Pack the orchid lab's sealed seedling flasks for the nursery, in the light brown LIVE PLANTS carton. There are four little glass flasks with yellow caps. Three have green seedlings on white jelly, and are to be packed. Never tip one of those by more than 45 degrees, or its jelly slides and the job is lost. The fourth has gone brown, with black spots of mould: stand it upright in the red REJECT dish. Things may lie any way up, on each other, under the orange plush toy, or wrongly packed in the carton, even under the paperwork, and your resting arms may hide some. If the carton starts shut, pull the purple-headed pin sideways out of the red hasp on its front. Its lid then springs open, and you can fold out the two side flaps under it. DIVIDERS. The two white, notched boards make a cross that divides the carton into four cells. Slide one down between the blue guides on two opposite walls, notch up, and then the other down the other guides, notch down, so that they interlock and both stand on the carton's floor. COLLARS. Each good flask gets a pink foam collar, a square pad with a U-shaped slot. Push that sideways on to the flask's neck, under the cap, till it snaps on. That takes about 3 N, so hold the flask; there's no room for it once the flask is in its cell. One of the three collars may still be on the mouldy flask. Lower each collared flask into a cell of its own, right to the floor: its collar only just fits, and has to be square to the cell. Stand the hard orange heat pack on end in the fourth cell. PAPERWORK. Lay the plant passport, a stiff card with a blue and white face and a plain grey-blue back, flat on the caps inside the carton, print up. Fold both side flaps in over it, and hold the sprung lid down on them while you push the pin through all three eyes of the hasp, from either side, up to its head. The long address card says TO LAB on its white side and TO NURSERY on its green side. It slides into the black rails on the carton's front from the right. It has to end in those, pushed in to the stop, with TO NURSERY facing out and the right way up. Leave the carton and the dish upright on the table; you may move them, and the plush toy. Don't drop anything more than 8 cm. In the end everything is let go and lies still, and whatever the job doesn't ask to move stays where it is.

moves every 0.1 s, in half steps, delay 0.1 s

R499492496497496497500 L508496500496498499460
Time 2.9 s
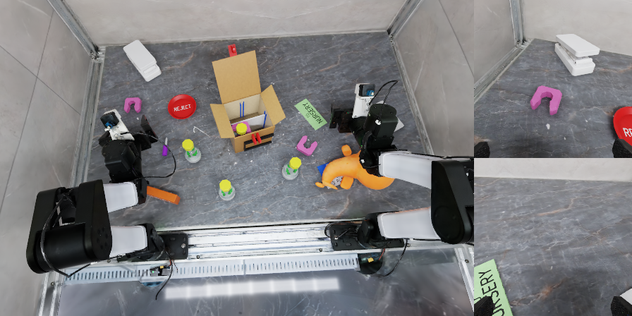C570 R587679357497545589600497505094 L419677342473529592595492531085

R500486492494492493500 L514490498493496496460
R499474475487486489500 L529478494486496496465
R496458466481480485500 L537468492480494497485
R497446453475474478500 L545456491479492498492
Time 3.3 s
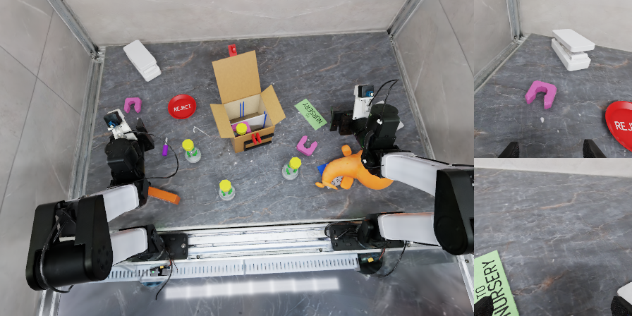C570 R586674354494550586599493511094 L425672341475533591595491530041

R496448443468468474500 L547456489474490497500
R495472423459460466500 L549456484472490497500
R496494405451454458500 L551454481470488498500
R493516388445444451500 L561466481466488499500
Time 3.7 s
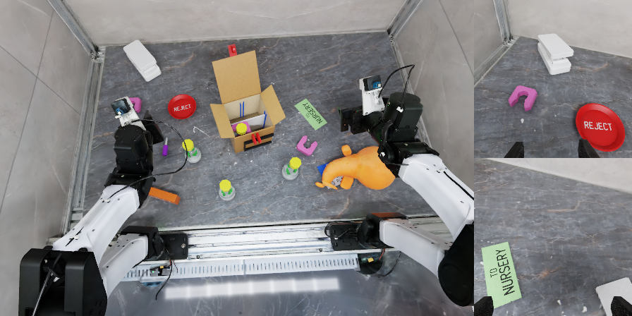C570 R586664346489562578593479529094 L437661342476541588595492529041

R492522377442438448500 L569480480465486500500
R494522371438436443500 L583498478462488498500
R497518366439434438500 L591510476462486498500
R502516366438434436500 L595510477462486498500
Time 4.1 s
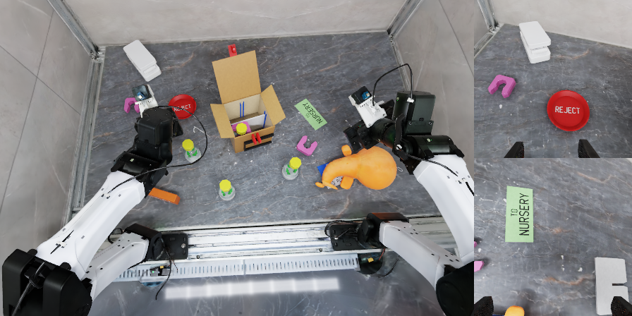C570 R586665331490582556573468561094 L456659341479555581596494529041

R505516365438434436500 L593504478466486499500
R506534369439436440500 L585498478469486501500
R508550373440440444500 L579500478471486502500
R507548400453456457500 L580502475469488501500
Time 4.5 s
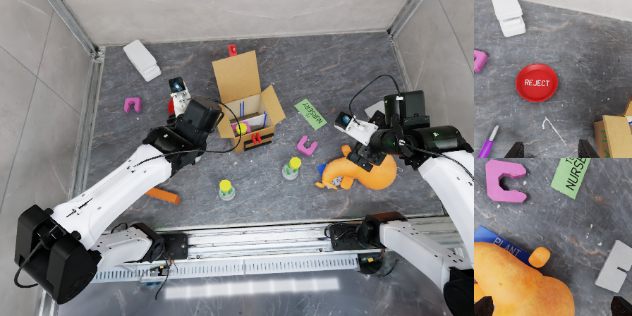C570 R584668315500595532540470587094 L475659339481568571595496530041

R509538429465470471500 L586506473466492499500
R512524455478484481500 L592504474466494497500
R510516468484492488500 L599504474464494498500
R507510475488494493500 L596506479468496497500
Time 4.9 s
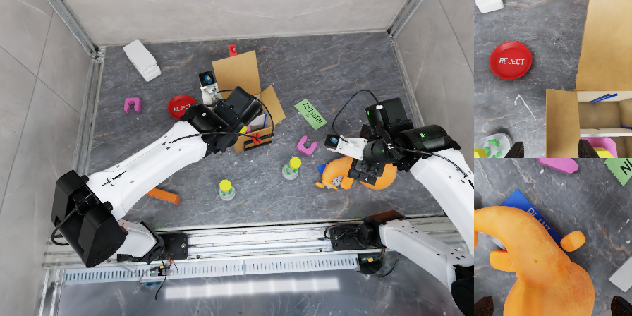C570 R585671311505597525531474592094 L491658339482576562595497531041

R506510477488496495500 L588510481472496497500
R506510477488496495500 L554528485479496500500
R507510479488498495500 L529542494486496502500
R505508482491498496500 L506552492491498505500
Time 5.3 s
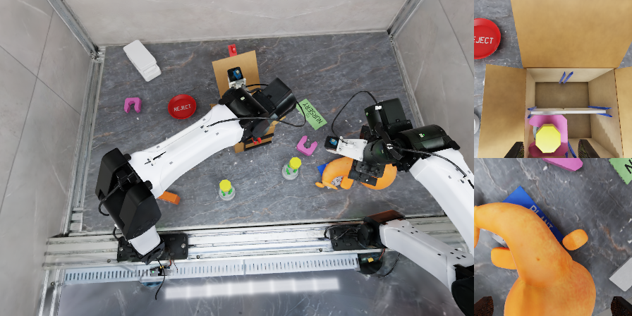C570 R585672309506597523529476593094 L505662338485582554595497532041

R502506487493498498500 L498554494493498506500
R500502492 L494544493495500505500
L494532493495500505500
L496518495
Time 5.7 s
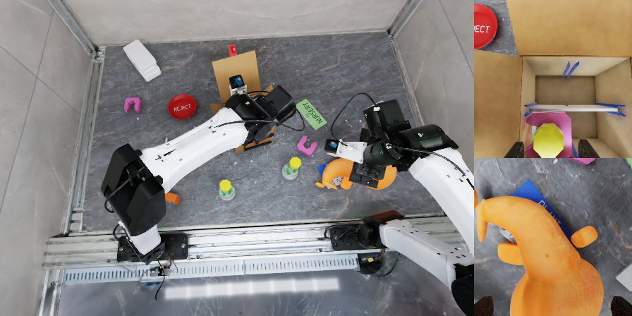C570 R585672308507598521529478593094 L504667338484583553595498532041

L497512497
L496512495
L495512495497500505500
L495512495497500505500
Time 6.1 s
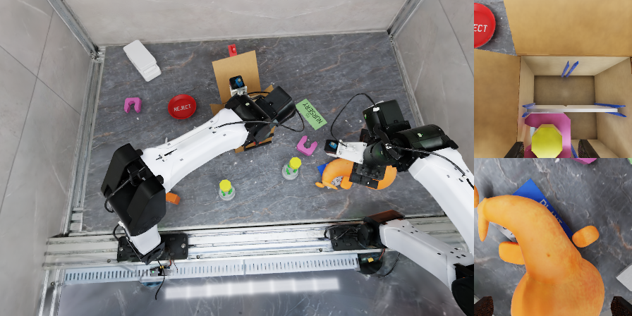C570 R585672308507598521528478593094 L505667338484583553595497532041

L494512493495500505500
L495508495497500505500
L495506495
L496504495
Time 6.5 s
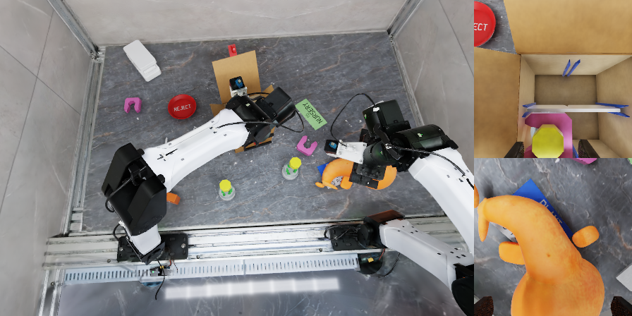C570 R585672308507598521528478593094 L505668338483583553595498532041

L497504497
L497502497
hold
hold
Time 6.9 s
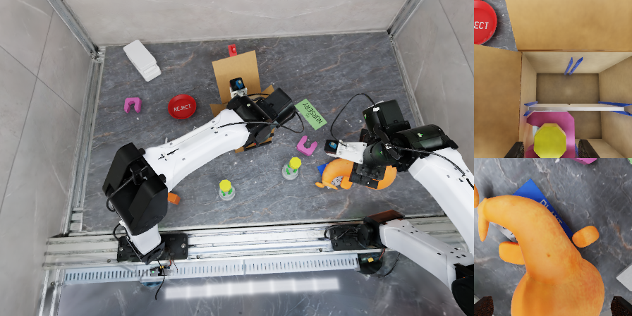C570 R585672308507598521528478593094 L504669337483584552595500532041

hold
hold
R503508510501498504500 L499502502
R503518518500496506500 L501504502
R512538526494494508500 L501510502
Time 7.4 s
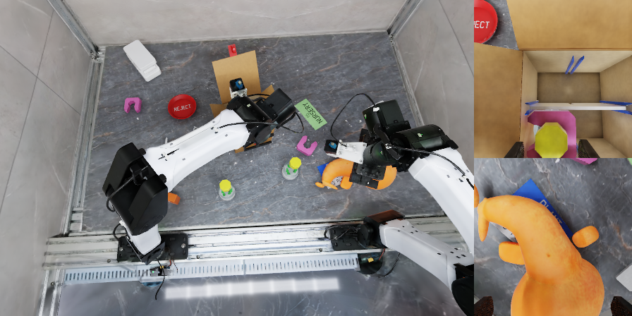C570 R585673309507598521528478594094 L504669337482584552595500532041

R519554530490492507500 L504514505
R521560529491492505500 L504518507504502501500
R516558527495490504500 L507518509506502498500
R507552523499492504500 L509514508506502498500
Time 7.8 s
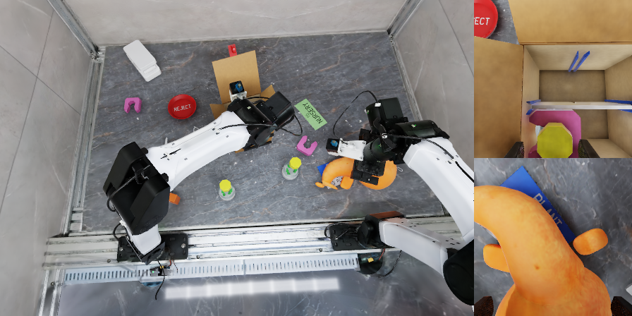C570 R589682312506599514526485595094 L503673336481584551595502532041

R502550520501494504500 L509506510506502498500
R498548513503496503500 L508500512506502498500
R498546509501498504500 L505498511
R499536502 L505498509
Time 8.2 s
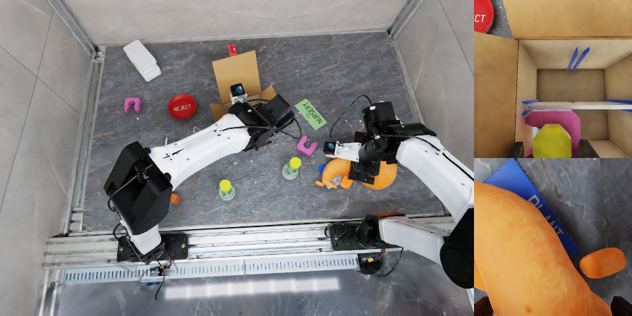C570 R590690313506599512524487596094 L504674336482584552595500532040

R498526501497500505500 L502498508
R498514501 L502498508
R499510498 L502498506
R499508498 L502498506
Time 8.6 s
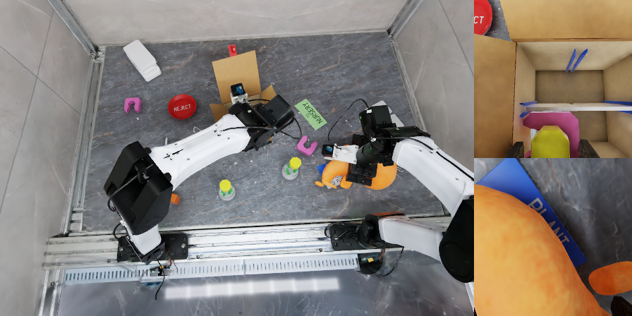C570 R590692313506599512524487596094 L504674337483583553595500531040

R499506498
R499506498
R499506498
R499506498
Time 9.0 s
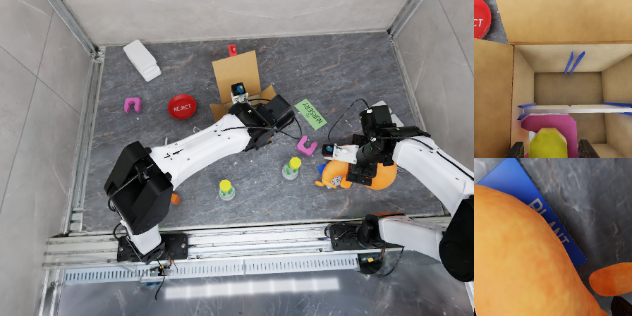C570 R590692313505599511524488596094 L505674337483583554595500531040

R499506498
R499504498
R499504498
R499502498
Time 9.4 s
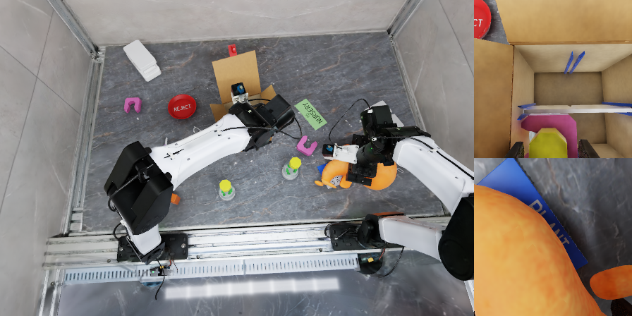C570 R590693313504599511524488596094 L505674337483583553595500531040

R501502496
hold
L500506500
L502512499
L502518499500498500500
L500522500
L500518500
L500510500
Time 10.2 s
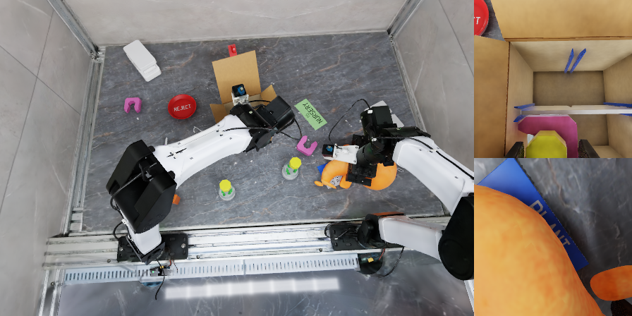C570 R590693313504599511524488596094 L505676338482583553595501531040

hold
hold
hold
hold
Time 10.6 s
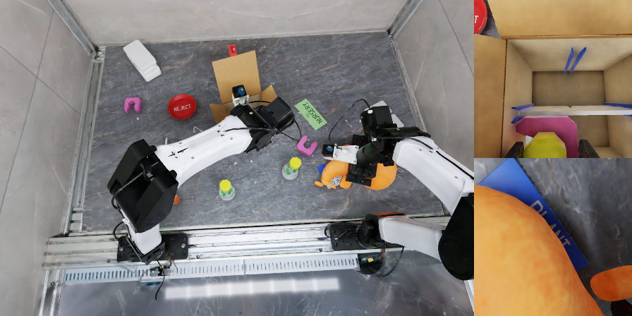C570 R590693313504599511524488596094 L505677338482583553595501531040

hold
hold
hold
R500500500500500500460 L500500500500498500460
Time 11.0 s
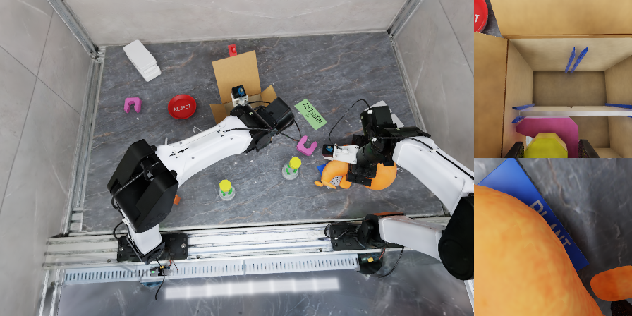C570 R590693313504599511524488596094 L505677338482583553595500532040

R500500500500500500460 L500500500500498500460
R498500501500500500460 L502500499500500500470
R498504501500500500460 L502500499500500500470
R498504501500500500460 L502498499500500500470
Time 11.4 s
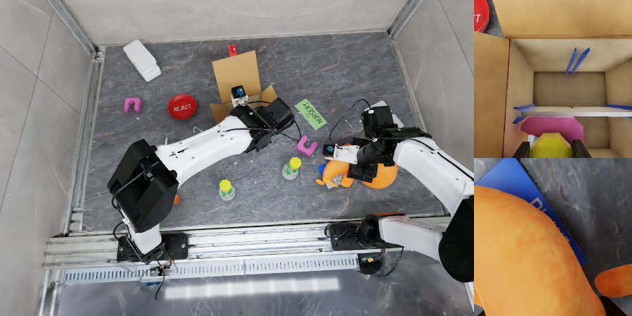C570 R590692312504599512524487596073 L504677338482583553595500532031

R498504501500500500460
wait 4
R499488498 L499492498
R499474498 L497486497499500502490
R501454496 L498470499500500500490
R504438491496498501490 L498454501504498499490
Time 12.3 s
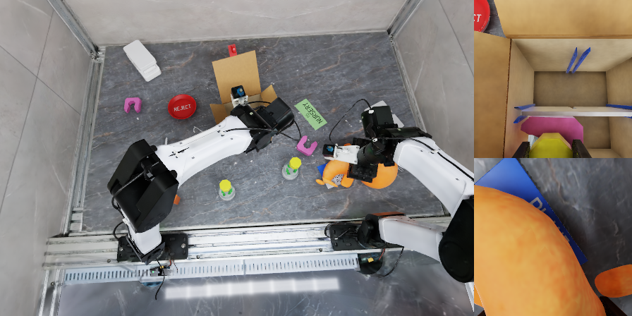C570 R590692312504599510524489596073 L504677337480583553595502533031

R508414500 L499442502508500500490
R512400511 L497432505514500498490
R519398517506498500490 L495422504517500501490
R523402516506498498490 L495408504519502501490
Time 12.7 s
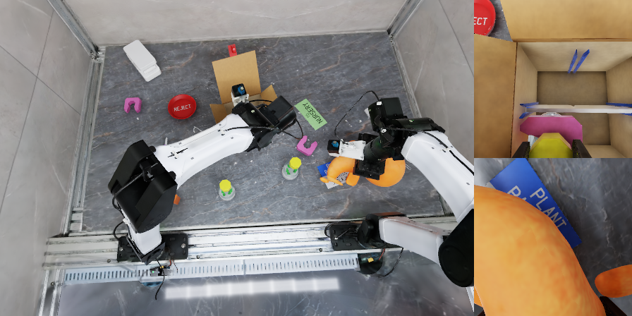C570 R592680313504599509525490596073 L504673337479582554595503533031

R521424515 L490390501517502501490
R516446514 L485380498515502500490
R510466507 L485374498510500499490
R505476505 L483376499508500500490
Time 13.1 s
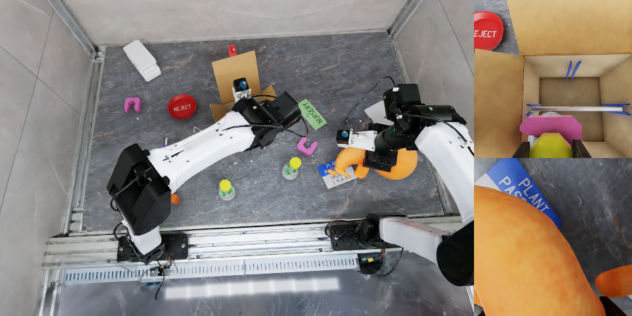C570 R594675314504599509525490596073 L505663337478580556595504532031

R504476507 L485386500508500500490
R503474512506500500490 L486398502507500502490
R503474512508500500490 L488420503506500500490
R504474513508500500490 L493438506508500500490
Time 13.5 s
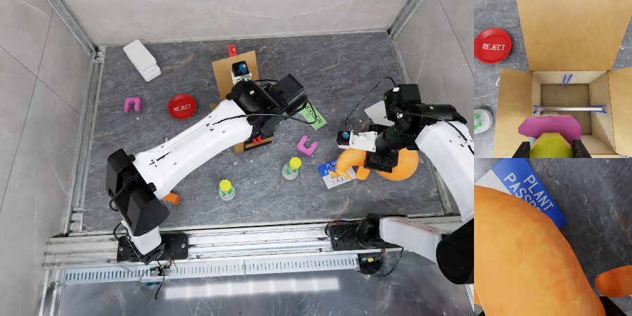C570 R594674314504600508524491597073 L505649337480579558595500532031

R503478512508500500490 L491466505
R502484508 L491480505
R501490502 L493482506
R500494500 L496480507506500500490
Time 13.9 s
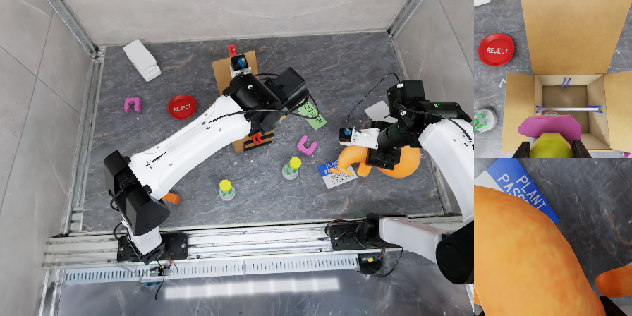C570 R595672315504599511524489596073 L504647337479579557595501532031

R500496500 L496480507506500500490
L496478509506500500490
L498480509506500500490
L498484507
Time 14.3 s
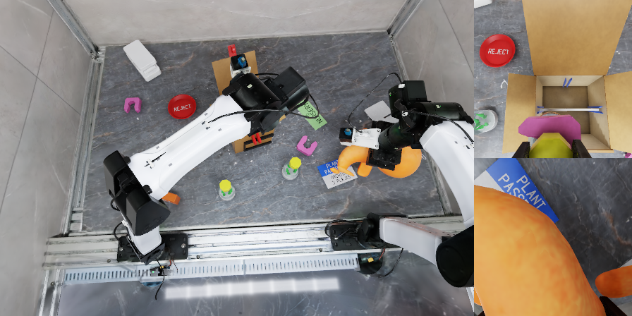C570 R595672315504599512524488596073 L504645338479578559595501532031

L497492503
L498496501
hold
hold
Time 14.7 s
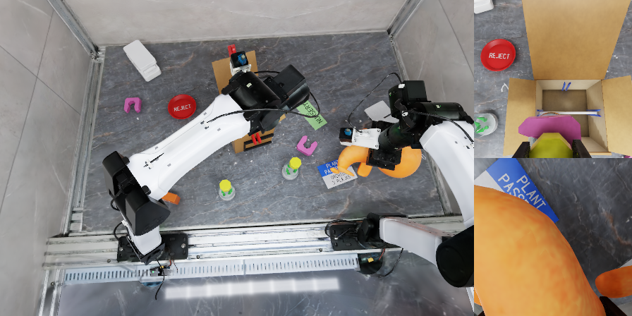C570 R595671315504599512524488596073 L504645338479578559595502532031

R502500529504498499490 L490478501499506496490
R505498555510496499490 L482458501496510495490
R510498601514492498490 L476440503493528491490
R514504631515490496490 L466426505490540486490
R517506653517488495490 L460438499488540489490
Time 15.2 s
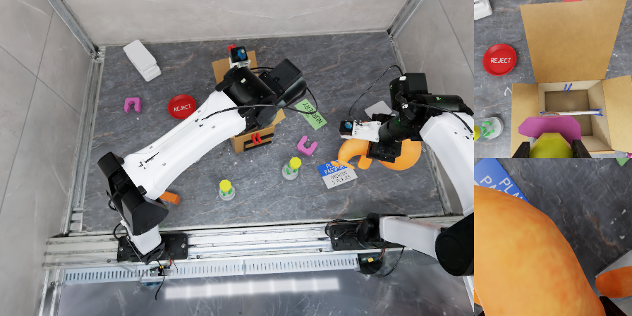C570 R596671329504599516521483596073 L499638340485580558598503522031

R518508657517486495490 L463458496489536491490
R518508659517486495490 L487484491492528494490
R518508657516486498490 L506504492492520494490
R516510658516486498490 L515510494494514493490
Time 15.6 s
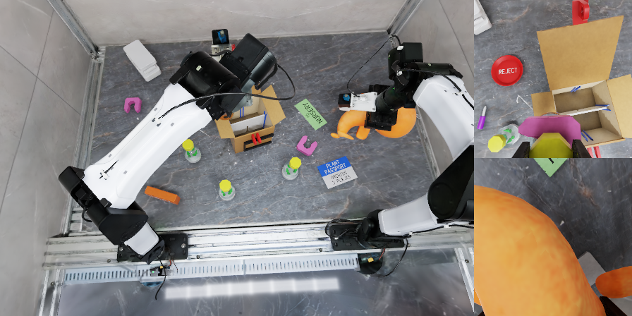C570 R599672353505597524515475596073 L494634339490581557599504511031

R515512656515486496490 L515506496495508491490
R514516646512486497490 L513504496497506490490
R514520635505486496490 L513504496497504488490
R514522631505486496490 L512502497497502490490
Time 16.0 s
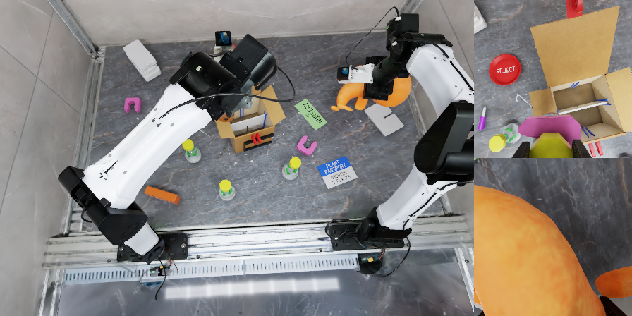C570 R601672375505595531509468594073 L495635339492582556600503509031

R515526625503486497490 L506498498500502492490
R510534601501490498490 L502494499
R508542581498492499490 L498494501
R503558541492496500490 L498494501
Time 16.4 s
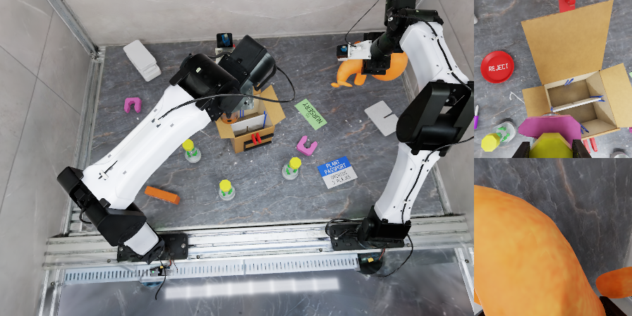C570 R603673395504593537504463593073 L496635339496583556600500508031

R501568518486498502490
R498576501484498501490
R499576502484498501490
R499576502485500500490
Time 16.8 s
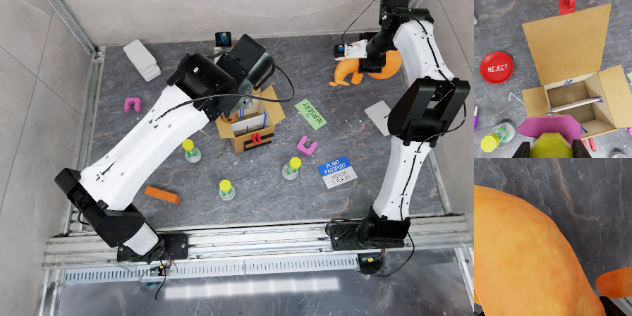C570 R603680397504595532503468595073 L496635339496583556600499508031

R500574506486500502490
R499564504490500501490
R499552504492500500490
R499538502494500500490
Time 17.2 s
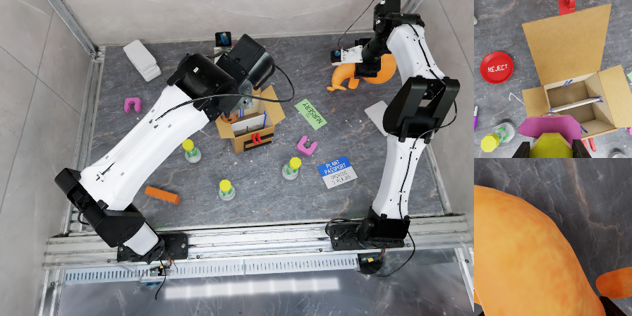C570 R603686398503596528503472596073 L496635339496583556600499508031

R499532502
R499532502
R498532501
R498532501
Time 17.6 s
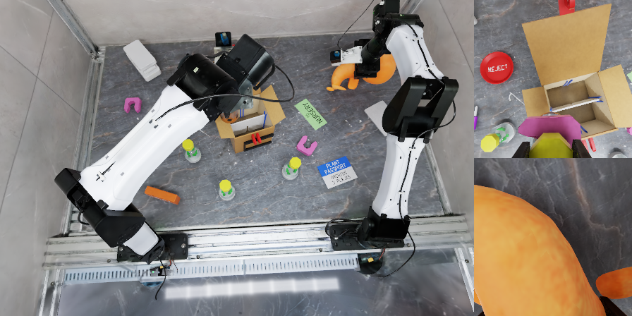C570 R603686398503596529503471596073 L496635339496583556600499508031

R498532501
R498528499
R498518499
R498504501
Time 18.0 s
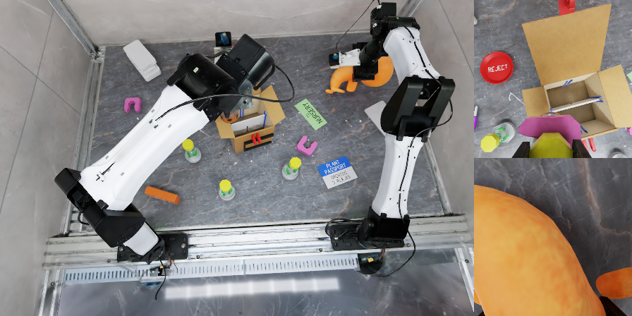C570 R603691398503597526503474597073 L496635339496583556600499508031

hold
hold
R501498502502500499523
R500498500500500500523
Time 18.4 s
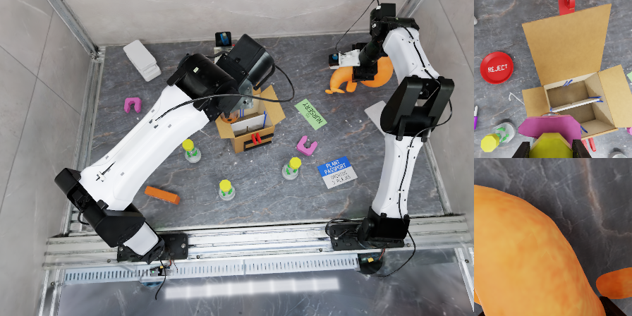C570 R603691398503596526503474596074 L496635339496583556600499508031

R502498499500500500520
hold
hold
hold
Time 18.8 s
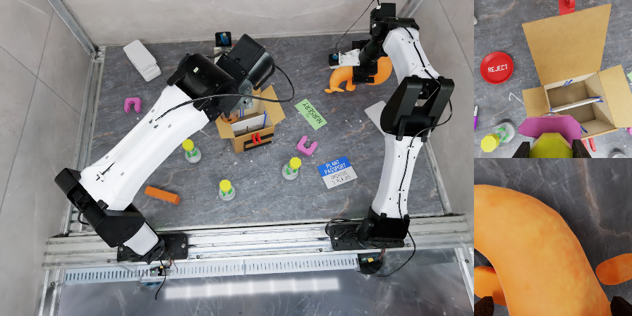C570 R603691398503596527503473596093 L496635339496583556600499508031

R498482494504500499500
R498464492508500500500
R499432484512500499500
R500398479516500499500
